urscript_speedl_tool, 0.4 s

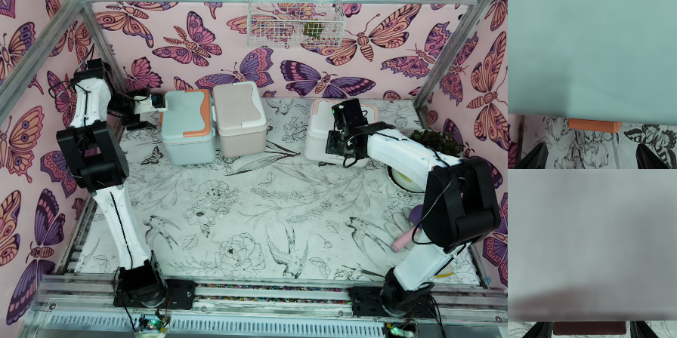R 264 718 569, 12 81 57, 98 0 -21, 62. L -325 693 673, 44 81 38, 6 40 -92, 69. Camera 842, -1 83 56, 100 1 0

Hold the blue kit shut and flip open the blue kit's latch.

speedl(in_tool([0.000, 0.003, 0.001, 0.00, 0.00, 0.00]), a=5) # right
rq_move(93) # right
speedl(in_tool([0.000, 0.000, 0.001, 0.00, 0.00, 0.00]), a=5) # left
rq_move(70) # left
